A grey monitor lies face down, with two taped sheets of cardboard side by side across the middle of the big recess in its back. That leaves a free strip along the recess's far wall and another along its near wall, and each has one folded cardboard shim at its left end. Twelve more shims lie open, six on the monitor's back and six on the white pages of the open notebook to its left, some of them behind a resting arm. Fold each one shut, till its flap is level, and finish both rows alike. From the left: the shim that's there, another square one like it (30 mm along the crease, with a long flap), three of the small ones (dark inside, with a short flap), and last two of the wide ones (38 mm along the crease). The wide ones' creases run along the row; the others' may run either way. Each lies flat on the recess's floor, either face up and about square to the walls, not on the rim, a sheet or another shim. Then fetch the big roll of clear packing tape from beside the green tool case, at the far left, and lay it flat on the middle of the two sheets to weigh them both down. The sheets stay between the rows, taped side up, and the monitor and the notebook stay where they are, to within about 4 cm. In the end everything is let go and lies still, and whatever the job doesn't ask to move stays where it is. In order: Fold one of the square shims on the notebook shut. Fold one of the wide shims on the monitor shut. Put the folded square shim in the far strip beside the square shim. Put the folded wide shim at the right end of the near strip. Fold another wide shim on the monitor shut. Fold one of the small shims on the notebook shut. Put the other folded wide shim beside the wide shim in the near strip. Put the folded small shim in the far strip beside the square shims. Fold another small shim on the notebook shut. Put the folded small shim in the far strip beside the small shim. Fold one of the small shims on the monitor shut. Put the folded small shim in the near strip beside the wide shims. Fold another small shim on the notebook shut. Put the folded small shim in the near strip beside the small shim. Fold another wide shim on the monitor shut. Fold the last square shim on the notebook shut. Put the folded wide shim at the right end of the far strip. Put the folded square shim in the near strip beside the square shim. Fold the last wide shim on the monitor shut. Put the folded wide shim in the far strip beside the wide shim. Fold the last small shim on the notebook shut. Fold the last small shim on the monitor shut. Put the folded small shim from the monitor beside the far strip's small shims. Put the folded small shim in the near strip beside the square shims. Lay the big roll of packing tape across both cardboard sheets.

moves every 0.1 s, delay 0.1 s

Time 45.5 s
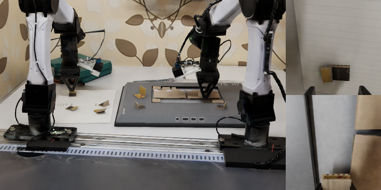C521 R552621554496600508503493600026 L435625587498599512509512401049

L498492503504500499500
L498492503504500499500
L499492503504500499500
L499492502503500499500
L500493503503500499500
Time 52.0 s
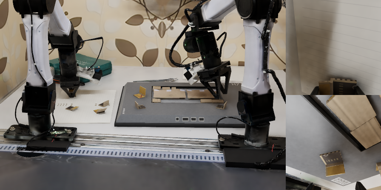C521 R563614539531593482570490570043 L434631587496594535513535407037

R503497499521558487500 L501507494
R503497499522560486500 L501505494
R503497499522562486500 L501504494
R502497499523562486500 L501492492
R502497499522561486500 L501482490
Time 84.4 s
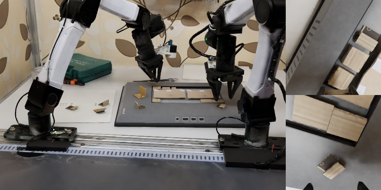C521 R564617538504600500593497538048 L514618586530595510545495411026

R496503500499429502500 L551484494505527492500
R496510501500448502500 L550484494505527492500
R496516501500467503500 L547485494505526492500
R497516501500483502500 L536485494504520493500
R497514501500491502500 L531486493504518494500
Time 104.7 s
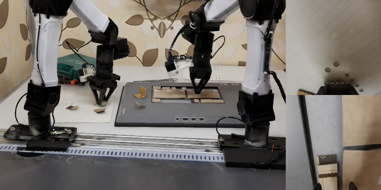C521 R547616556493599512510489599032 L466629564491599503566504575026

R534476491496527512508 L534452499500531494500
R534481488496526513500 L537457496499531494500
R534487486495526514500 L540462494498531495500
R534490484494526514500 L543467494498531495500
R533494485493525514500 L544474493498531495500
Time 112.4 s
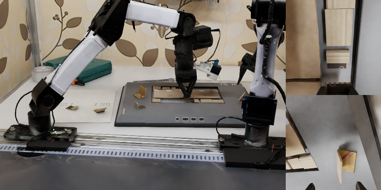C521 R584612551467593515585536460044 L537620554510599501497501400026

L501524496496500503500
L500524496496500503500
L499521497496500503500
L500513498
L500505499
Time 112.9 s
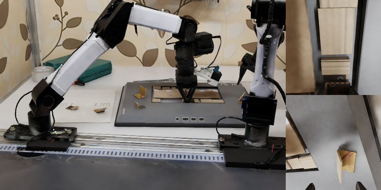C521 R584612551467593514585536460044 L538626553508600498497498400026

hold
hold
L501500500500500500504
L501499500
L501493500501500498500
L501487501501500497500
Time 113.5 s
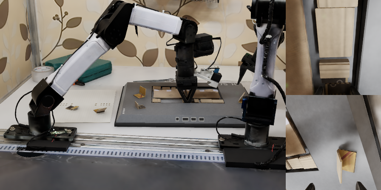C521 R584612551467593514585536460044 L538626553508600497497498400029

L503470502503500494500
L505453503505500490500
L493446501503498491500
L481442500501495492500
L468451497499492494535
L458464497497490497535
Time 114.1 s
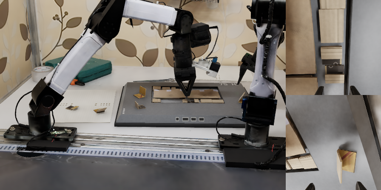C521 R584612551467593515585536460044 L536617552514599498497499400036

L453475498496489499520
L455479499496489498500
L457481498496489497500
L458480498497490496500
L459481498497490496500
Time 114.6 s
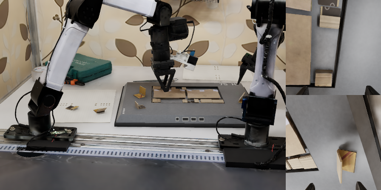C521 R584612551467593515585536460044 L516612550511599492510491401064

L459483498497490497500
L459486497497490497500
L458488496497490498500
L457490496497490498500
L457490496497490498500
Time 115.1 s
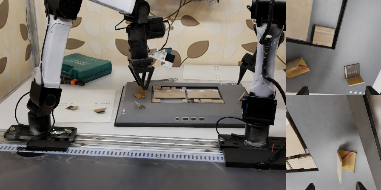C521 R584612551467593515585536460044 L499611549511598487522484404064

L457493496497491499500
L457495495497491499500
L457498494497492499500
L457500494497493500500
L471497496499496499500
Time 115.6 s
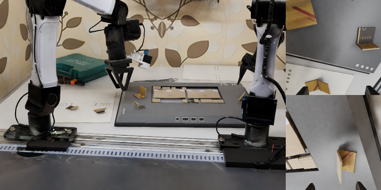C521 R584612551467593515585536460044 L481612548512598482537479409064

L475499497499497499500
L477500496499497499500
L475502495498496499500
L482499497
L488500498501499499500
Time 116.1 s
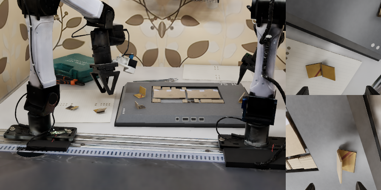C521 R584612551467593515585536460044 L470616547511597478544475413064

L491501499501499499500
L491503499
L491502500501498499500
L493502500
L493501500501498499500
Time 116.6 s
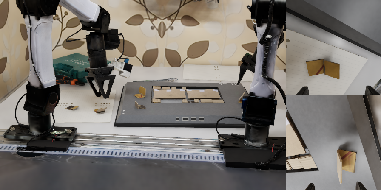C521 R584612551467593515585536460044 L467619547511597477546474415064

L493501500
L493501500500498499500
L495499499
L497498499
L498497499
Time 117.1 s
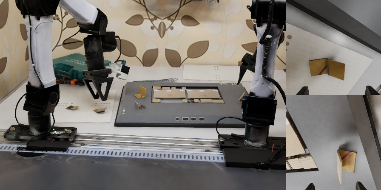C521 R584612551467593515585536460044 L465621547512597477548474416064

L498496499
L497496498
L497496498
L497497498
L498497498
L499497498
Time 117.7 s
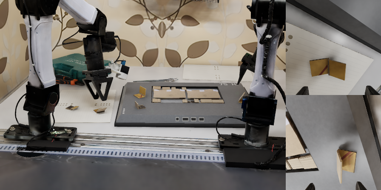C521 R584612551467593515585536460044 L465621547512597477548474416064

L499497498
L499498498
L499499498
hold
hold
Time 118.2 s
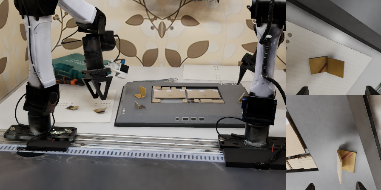C521 R584612551467593515585536460044 L465620547513597477547474416064

hold
hold
R499514501 L501515503502500500500
R498527503502499500500 L501530506503501499500
R498530502 L502531507503501499500
R498529500 L504528509503501499500
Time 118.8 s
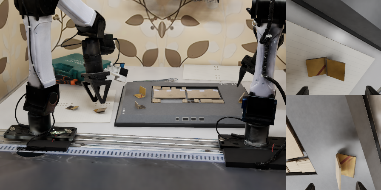C521 R584615551467593514585536461044 L464624545512596476547473416064

R499522502 L505523511504500499500
R498520501501499500500 L503521508
R497520498 L502521505501500501500
R497515497 L501516505
R498512496 L502512506
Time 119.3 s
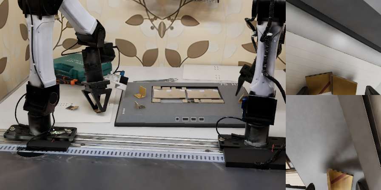C521 R584622552467593515585536461044 L464630546513597477547474416064

R498512496 L501511506
R498512496 L501511505
R500513495 L498512510499500500500
R502515493498500501500 L494514515497500499500
R504516492498500501485 L495512514493500497470
R506516492498499501485 L496511512492501496470
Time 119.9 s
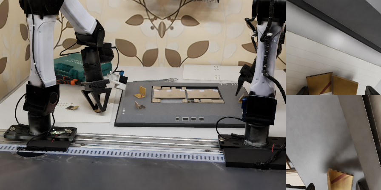C521 R584622552467593515585536461040 L464630547516595474547470417057

R504513492498499501476 L497511508493503497482
R501510492498499501484 L498512505495503498495
R500507492498499500490 L497511507497503499500
R500504492 L495513511
R501489491498500500511 L496512510500502502481
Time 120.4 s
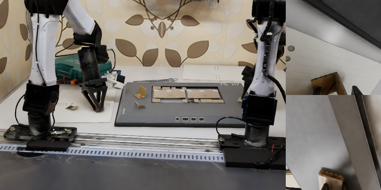C521 R585623552467593515585536462014 L463630549521592466546460420033

R502475491498500500512 L496511510501502503481
R503476493496500493507 L497508508502502503489
R504482495495500486500 L498504506501502502500
R500494493491501481528 L498490507501502502511
R497501493489502479528 L497475508501502503511
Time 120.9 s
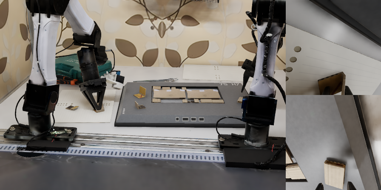C521 R585617552474596512588529463031 L463631550521591465545459421017

R501500495492504484515 L497477508501502503507
R503500497493506482500 L496484505508501506500
R503502498492506480500 L494495501513501510500
R502509498493505484500 L496501497517500514529
R504516498496505490500 L500504499520500515529
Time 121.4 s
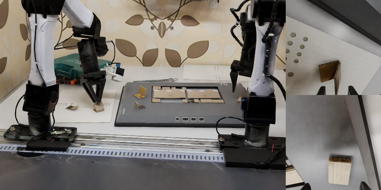C521 R581617552494600502593506464052 L462625551517594472545467417032

R508518496498506494500 L502505502523498515516
R507518496498505496500 L502505505525497515500
R505517495498504497500 L501510510520496511500
R504515496498503498500 L501513514514495506500
R503513495499503499500 L500515517509495503500
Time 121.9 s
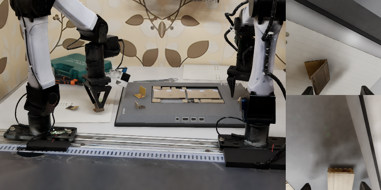C521 R582622552499600499592500462052 L463626546503600492544492411053

R503510495499503499500 L500511515507496502500
R503508494498503499500 L501511512505497502500
R503507494498503499500 L500512509504498502500
R503507494498503499500 L499514507503498502500
R503506494498503499500 L499514506502498503500
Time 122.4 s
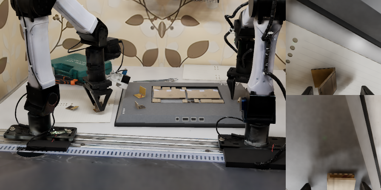C521 R582623552500600500592500461052 L463629548503600497547496412053

R502505494498502499500 L500514506502498502500
R502503496 L501511507503498502500
R502503497 L501509506503499502500
R502503497 L501507507503499502500
R501503497 L501506507503499502500
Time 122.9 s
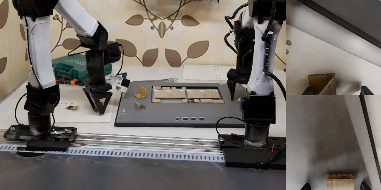C521 R582624552500600499592500460052 L463631548502600496547496412053

R501503497 L500506506502499502500
R501503497 L500506505502499502500
R502503497 L500505504
R502503497 L499503504
R501503497 L499503503
